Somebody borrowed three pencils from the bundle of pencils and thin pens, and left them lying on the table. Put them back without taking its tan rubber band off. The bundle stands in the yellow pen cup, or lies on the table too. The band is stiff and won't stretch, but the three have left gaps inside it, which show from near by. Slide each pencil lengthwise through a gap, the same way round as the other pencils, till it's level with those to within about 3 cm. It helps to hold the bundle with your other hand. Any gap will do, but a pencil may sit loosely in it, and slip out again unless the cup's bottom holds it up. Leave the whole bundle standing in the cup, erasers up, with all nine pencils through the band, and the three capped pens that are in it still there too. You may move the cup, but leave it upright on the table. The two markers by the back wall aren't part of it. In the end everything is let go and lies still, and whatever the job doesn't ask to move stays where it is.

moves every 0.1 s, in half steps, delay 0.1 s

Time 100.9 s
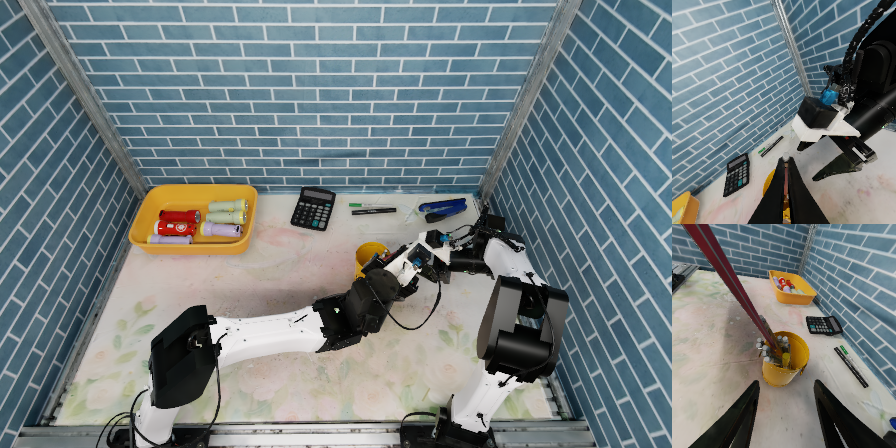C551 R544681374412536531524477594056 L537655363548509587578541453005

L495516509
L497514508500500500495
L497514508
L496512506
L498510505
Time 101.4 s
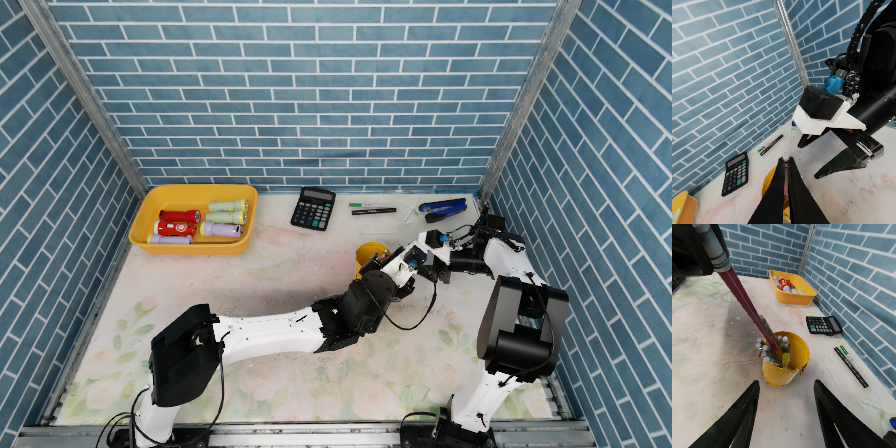C551 R544681374412536531524477594056 L536658364548509587578541453005

L499506503
hold
hold
hold
hold
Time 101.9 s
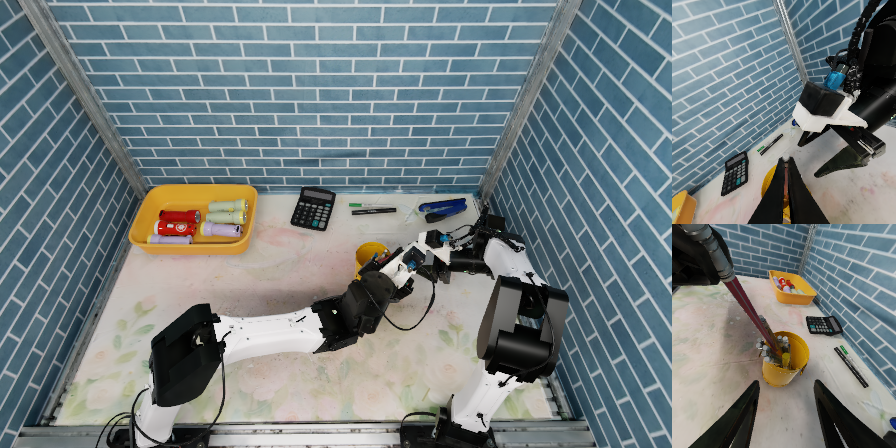C551 R544681374412536531524477594056 L536659364548509587578541453005

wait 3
L498510507503500501495
L497516510
L496524512503500503495
L496528512
L496526512504500505495
L495526510506500504495
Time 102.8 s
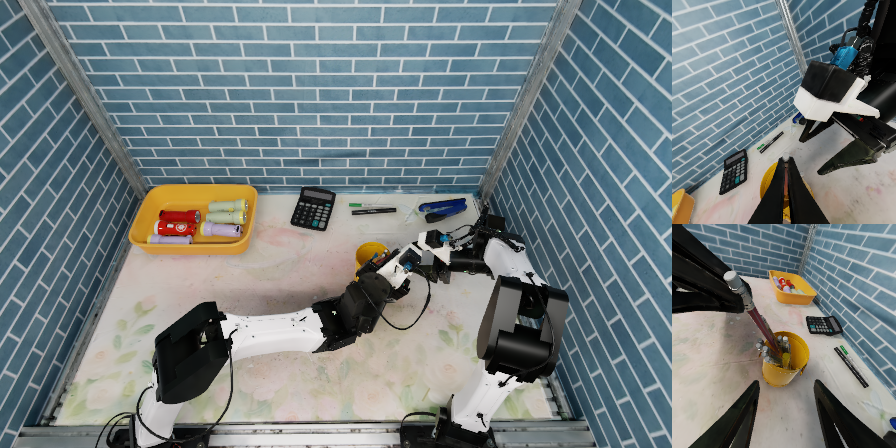C551 R544681374412536531524477594056 L534665367547509588578542454005

L495526510505500502495
L493526509505500502495
L493524509503500503495
L495520509
L496516506503500503495
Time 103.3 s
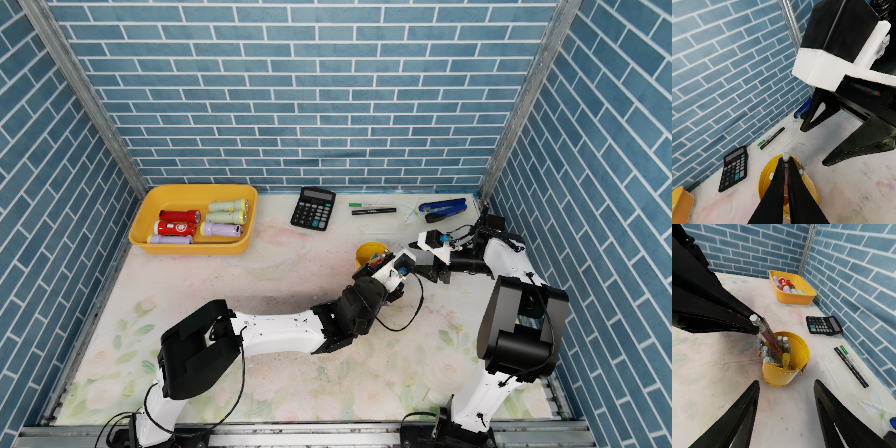C551 R544681374412536531524477594056 L533671369546509588578544455005

L498512505
L497512503504500505495
L497512503
L495512504
L495512504501500504495
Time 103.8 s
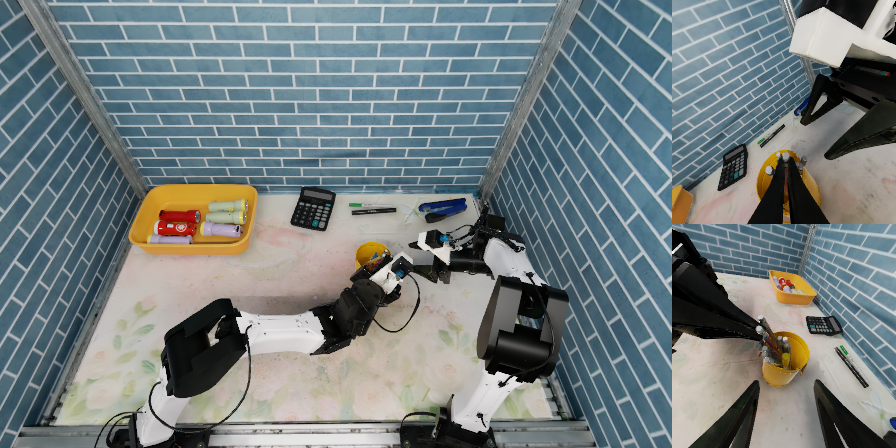C551 R544681374412536531524477594056 L532675370546509588577545455005

L497508503
L501502502500500500495
hold
hold
L502496499
L502496499
L502496499
L502496499
L502496499
L502496499
L502496499
L502496499
L502496499
L502496499
L502496499
L502496499
L502496499
L502496499
L502496499
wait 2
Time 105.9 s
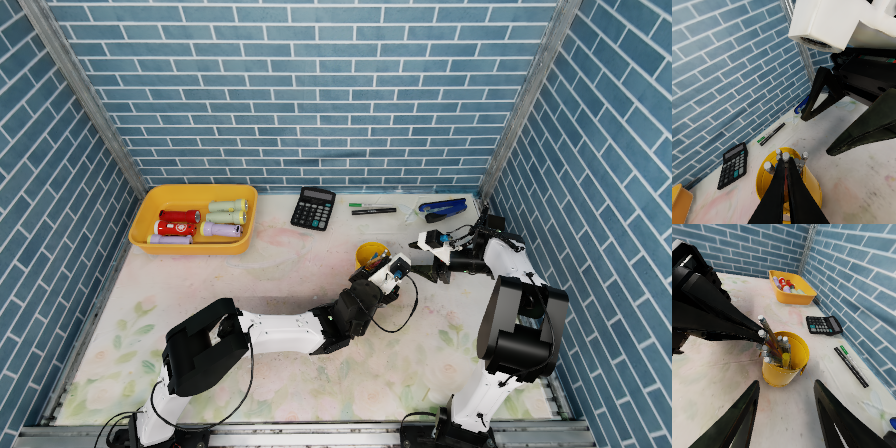C551 R544681374412536531524477594056 L531676370546510588577545455005

hold
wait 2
L498500501501500502514
L498500501501500502507
L500500500500500500505
hold
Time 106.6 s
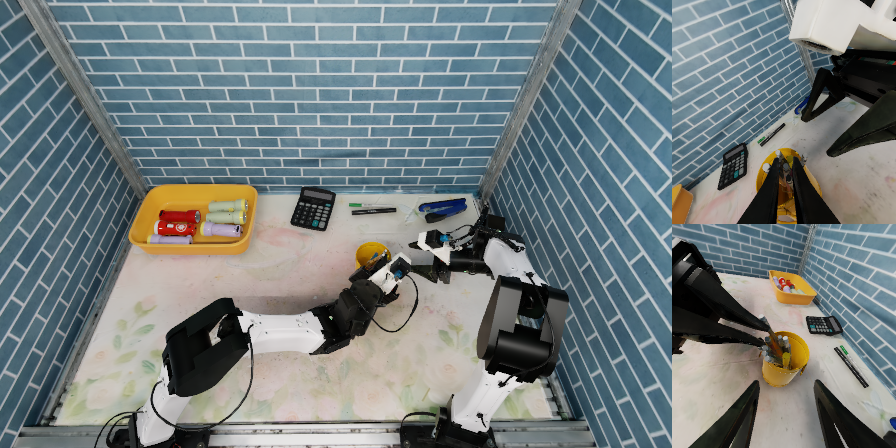C551 R544681374412536531524477594056 L531676370546510589577545455012

hold
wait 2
L506484493
L511466485
L513452484
L512446482
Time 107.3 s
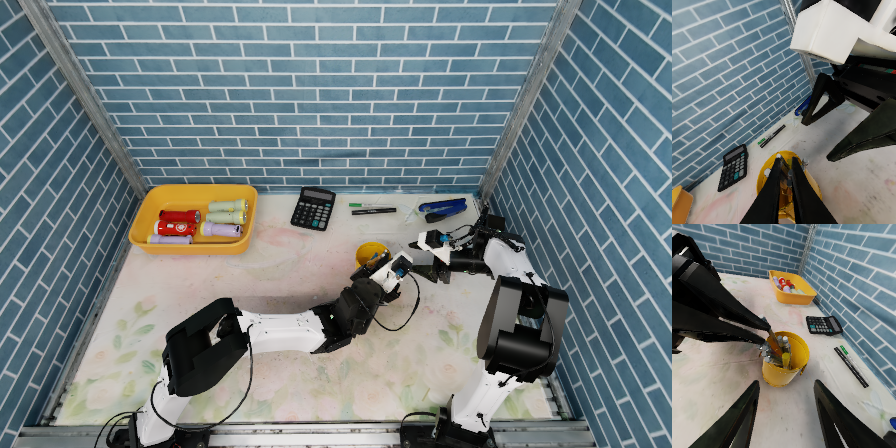C551 R544681374412536531524477594056 L533673370546509588577545455012

L500448494501502497500
L486446508503502492500
L478454515503504490487
L476458516505504490487
L477460513503502490500
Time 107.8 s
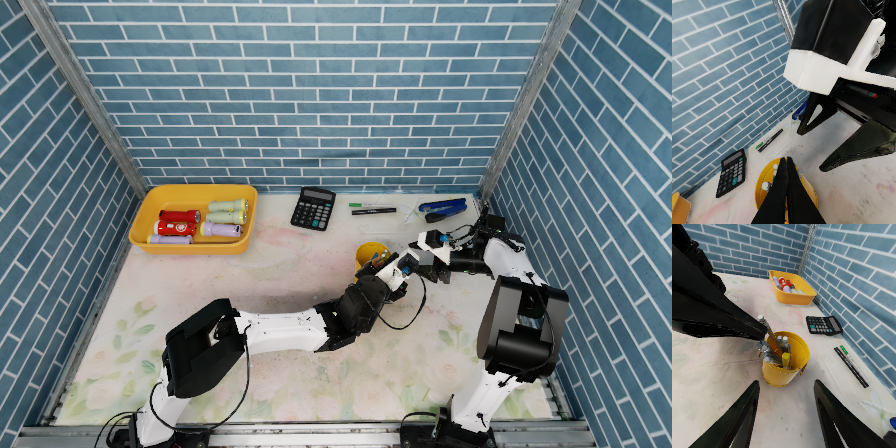C551 R544681374412536531524477594056 L534670370548509587577544453000

L480470508503502492500
L484478502502502493500
L482484503502500493500
L483486505502500495500
L483486505
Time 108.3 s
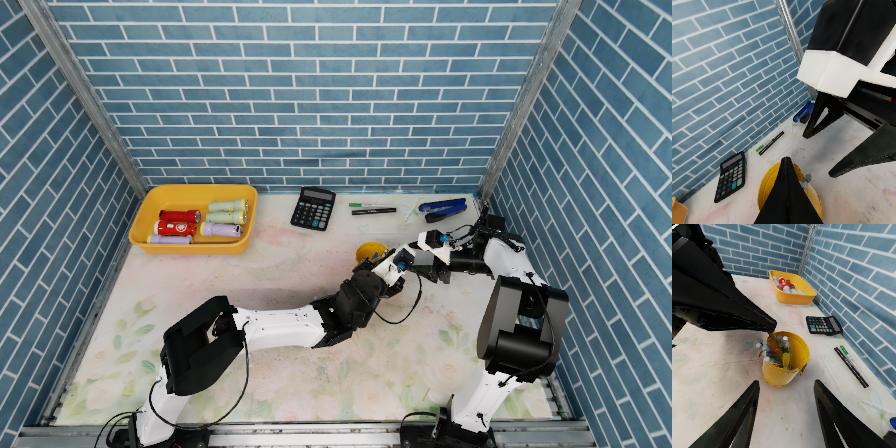C551 R544681374412536531524477594056 L534669371549507587577543453000

L482486503
L484486502
L485486500
L486486501
L488488503
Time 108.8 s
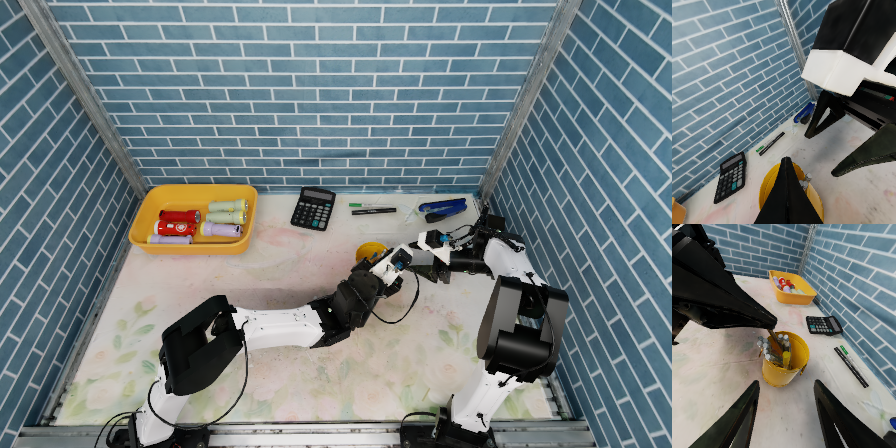C551 R544681374412536531524477594056 L532669372549506587577543453000

L494488500
L499492498
L501496497
hold
hold
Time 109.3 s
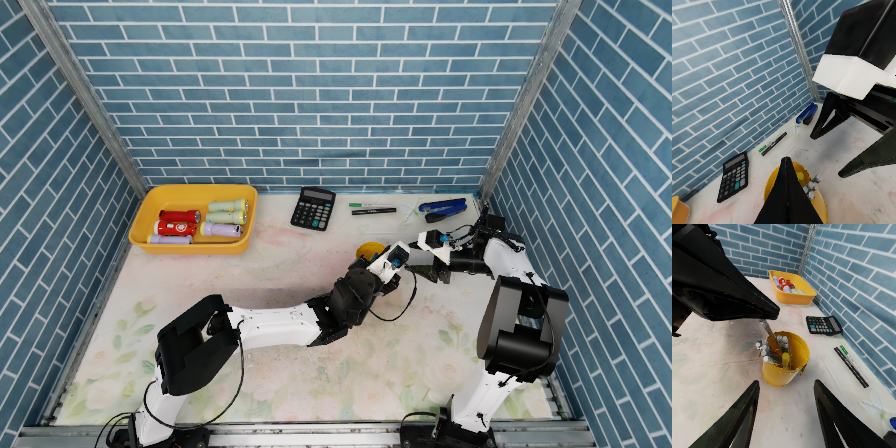C551 R544681374412536531524477594056 L531668372549506587578542454000

hold
L502506499
L503512501
L503518501
L503522503
L506526504499500503500
L507532506
L507532506
L506538509
L504544509
L503548512
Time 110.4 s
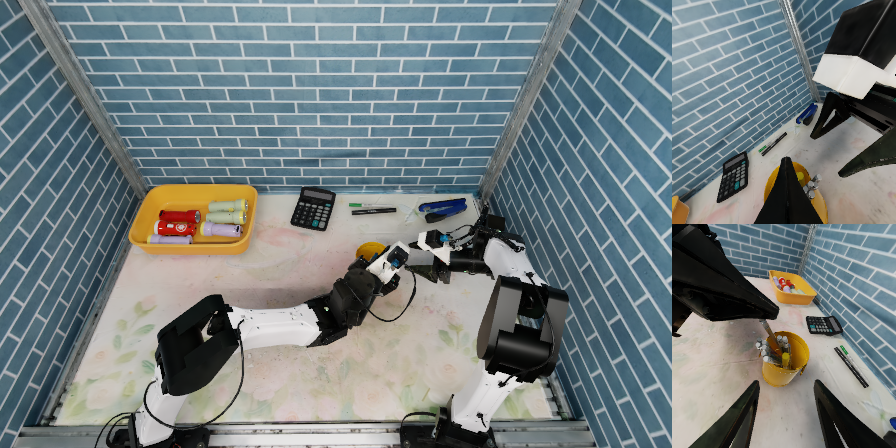C551 R544681374412536531524477594056 L531668372549505587578542454000

L503554512496500506500
L503558514496500506500
L505560513496500506500
L505566513497500508500
L503570514495500509500
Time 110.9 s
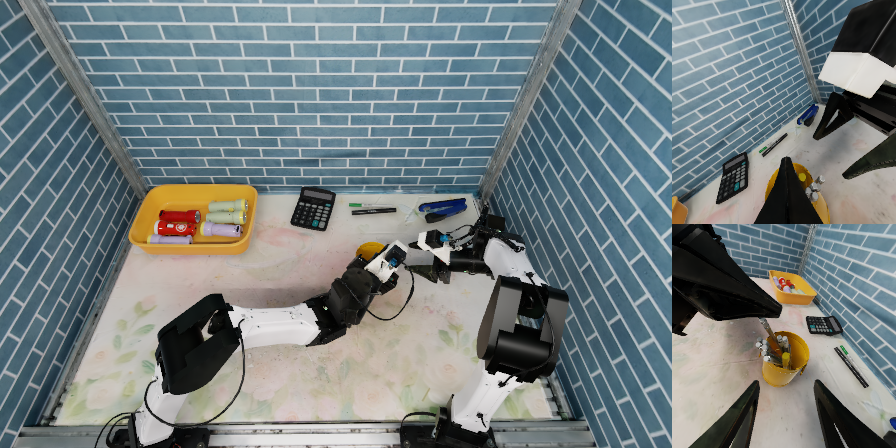C551 R544681374412536531524477594056 L531668373549503587579541454000

L501574514495500510500
L499568513495500510500
L500562511495500510500
L500556511495498509500
L500550511495498509500
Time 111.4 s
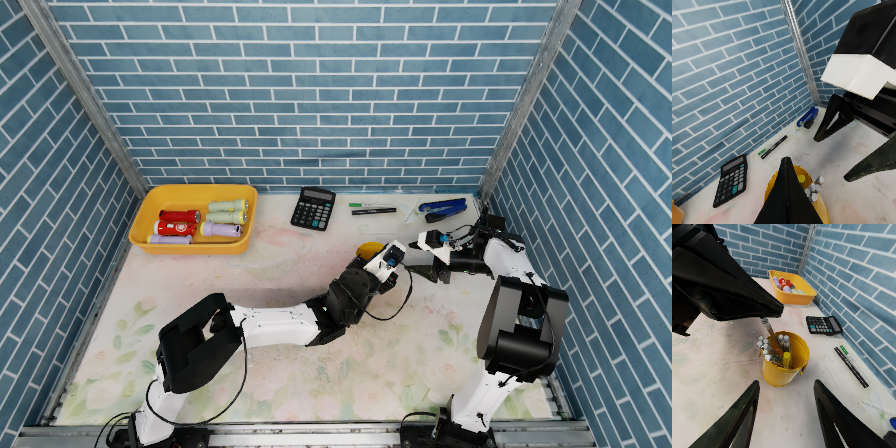C551 R544681374412536531524477594056 L530668373550502587579540454000

L499544509495498509500
L499546509495498509500
L500546511495498509500
L500546511495498509500
L500546511495498509500
L500546511495498509500
L500546511495498509500
L499546509495498509500
L501544508495498509500
L501538504495500509500
L501528502496500506500
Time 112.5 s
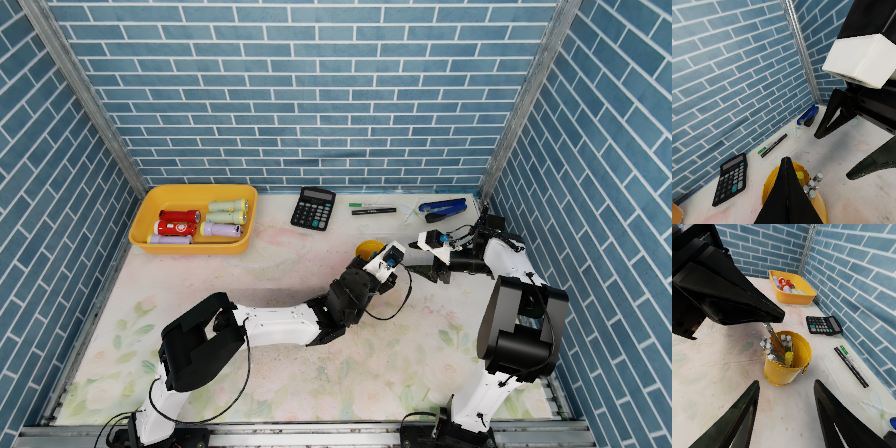C551 R544681374412536531524477594056 L530671374549503587579541454000

L499518503
L498514501
L500514500
L499510498
L501510497
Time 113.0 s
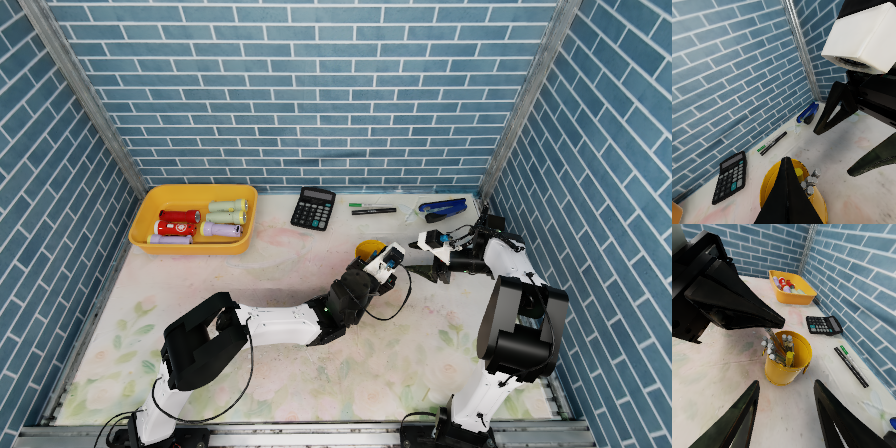C551 R544681374412536531524477594056 L530672375549504587578541454000

L499508498
L500504500
L500504500
hold
hold
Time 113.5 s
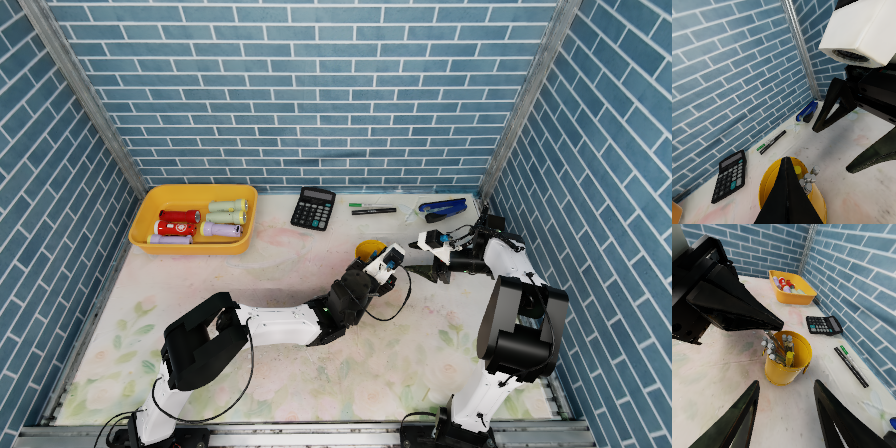C551 R544681374412536531524477594056 L530673375549505587578542453000

hold
L502484495
L503468492
L501454480500500500540
L499434470501500497540
L488422453502500495540
L481412441505500491518
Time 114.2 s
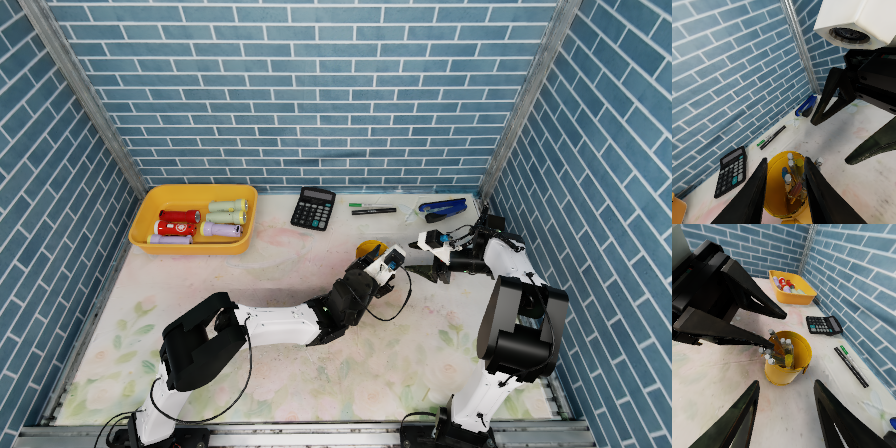C551 R544681374412536531524477594056 L529675374548511587576545453045

L481408434508502488510
L490406452511502483500
L490398463511500479500
L488392468513498478500
L485390467512498476500
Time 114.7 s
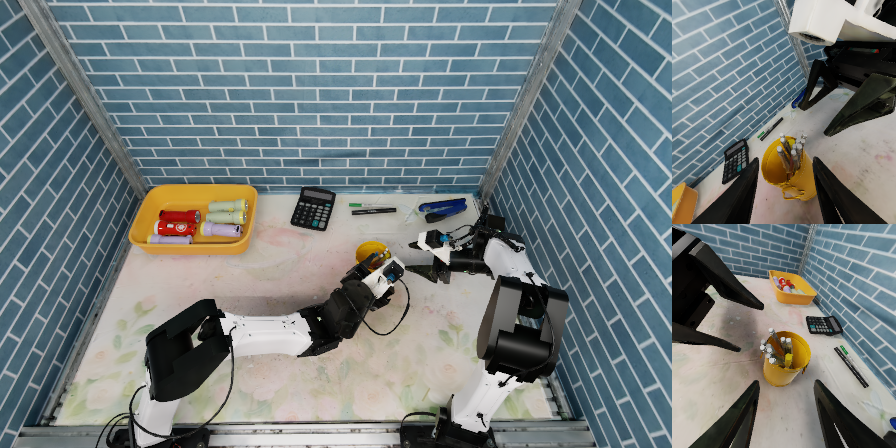C551 R544681374412536531524477594056 L526676366548516586573548451055

L491386465513500473500
L491388467513500473500
L490392469513500473500
L491394471513500473500
L491394471513500473500
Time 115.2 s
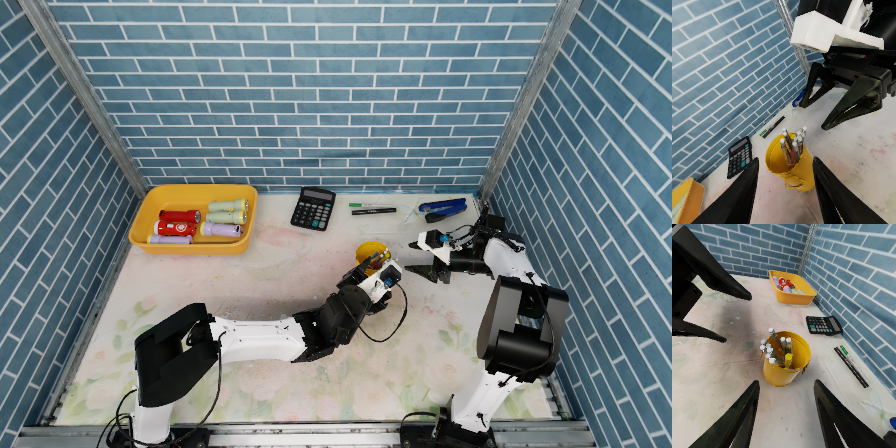C551 R544681374412536531524477594056 L525674362548516586573548451055

L495394476513500473500
L496394480513500473500
L498396484513500473500
L499398486511500474500
L499398486511500474500
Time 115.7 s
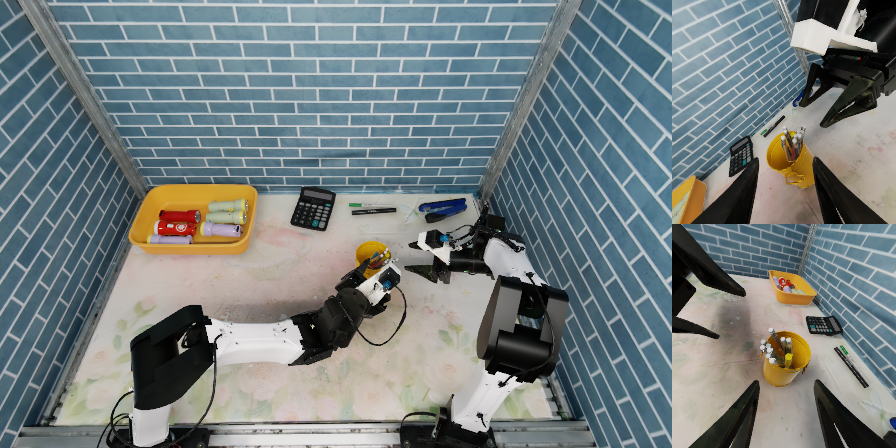C551 R544681374412536531524477594056 L524673361548516587573548451055

L498398484513500473500
L499404487511500474500
L500426494509500479500
L500456500506500487500
L503482503504500494500
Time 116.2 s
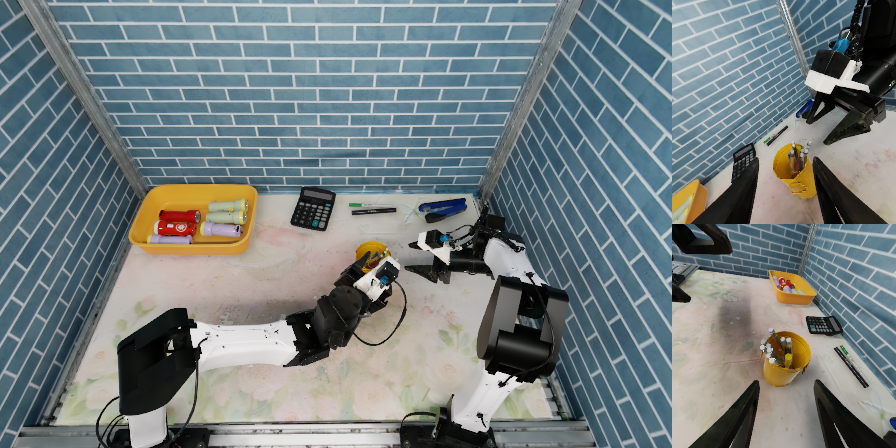C551 R544681374412536531524477594056 L524661359549506587577543453055

L503496501
hold
hold
L503506501
L503506501
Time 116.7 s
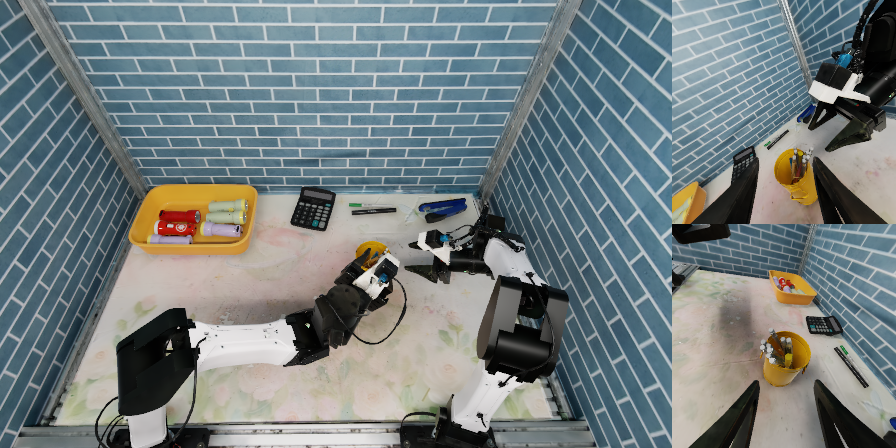C551 R544681374412536531524477594056 L524660359549504587578542454055

L503506501
L503508501
L501508502
L501508502
L501508502
L502508499
L502508499
L502508499
L501508502
L500508500
L500508500
L502508499
L500506500
L500506500
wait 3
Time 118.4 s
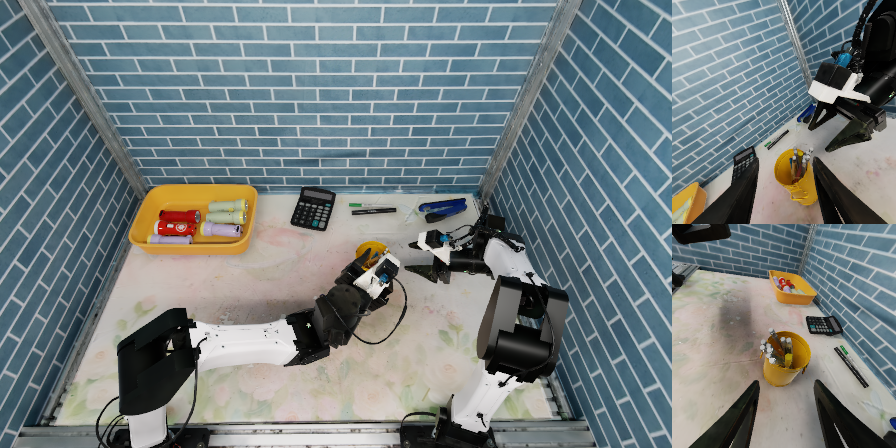C551 R544681374412536531524477594056 L524660359549505587578542454055

hold
hold
hold
hold
hold
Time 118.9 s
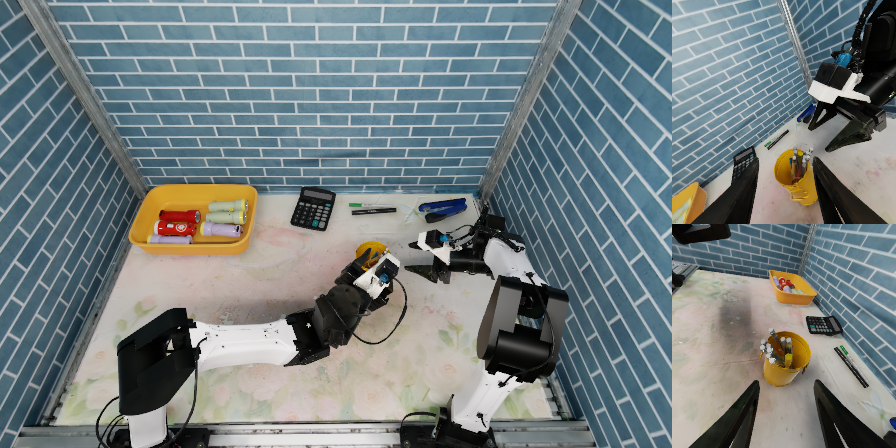C551 R544681374412536531524477594056 L524660359549505587578542454055

done
